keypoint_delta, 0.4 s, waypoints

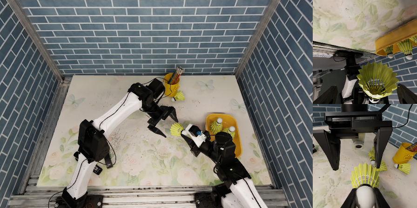R 131 724 346, -66 31 68, 65 -20 73, 25. L 66 740 386, 63 69 -35, 63 -20 75, 85. Camera 926, 1 82 57, 100 -1 0

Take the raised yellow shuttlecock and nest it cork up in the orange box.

R558456546561565512567581486 L415489480450546537449551572
